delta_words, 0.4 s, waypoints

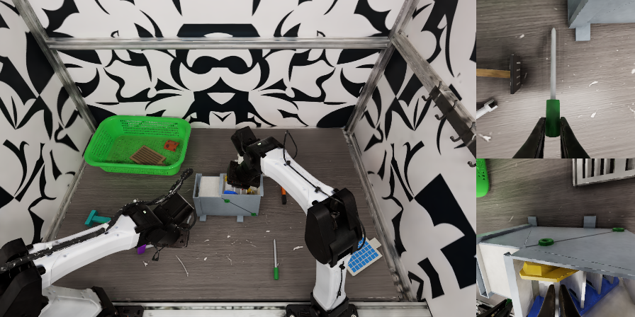R -3 738 471, -33 93 17, 94 34 -4, 3. L -173 808 318, 11 96 26, 99 -9 -8, 13. Camera 884, 1 79 62, 100 -1 0

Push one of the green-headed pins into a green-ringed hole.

R right 1 down 18 tipaway 1 tipright 4 close 3 L right 34 up 6 near 33 tipaway 10 ccw 14 tipright 1 close 13
